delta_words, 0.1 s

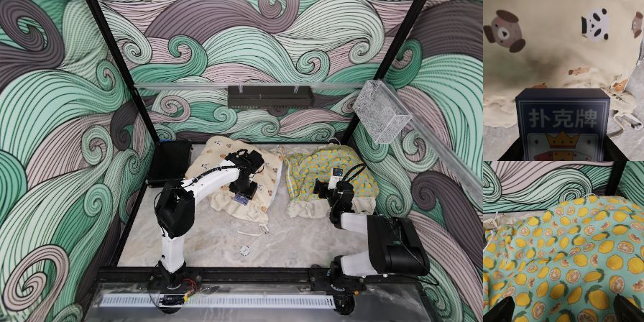R 391 752 526, 15 35 93, 99 -2 -15, 93. L 6 742 457, 7 99 15, 90 1 -44, 59. Camera 866, -1 75 66, 100 1 0

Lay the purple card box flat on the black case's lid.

R right 0 L left 29 up 10 away 8 tipnear 1 ccw 2 close 2
